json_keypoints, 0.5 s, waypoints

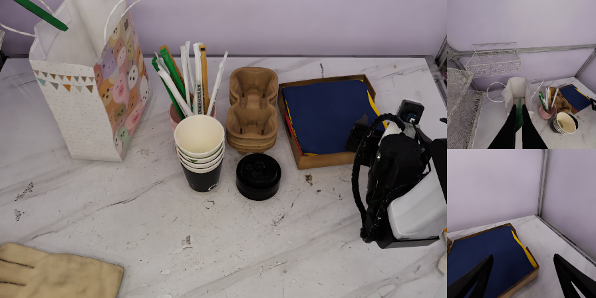R 415 -334 117, 94 -31 -14, -31 -95 -4, 93. L 360 264 449, 94 -21 -26, -22 -98 1, 5. Camera -104 -30 722, 61 2 -79, 2 -100 -1
{"right": {"points": [301.8, -296.9, 133.6, 432.6, -279.9, 119.0, 397.2, -387.3, 114.9]}, "left": {"points": [246.5, 289.5, 480.2, 356.8, 252.0, 449.1, 362.2, 276.5, 448.9]}}

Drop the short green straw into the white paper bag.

{"right": {"points": [338.9, -234.2, 185.4, 455.6, -207.3, 132.9, 433.0, -308.9, 133.7]}, "left": {"points": [309.6, 278.9, 429.4, 413.2, 246.7, 376.8, 417.5, 269.1, 376.5]}}
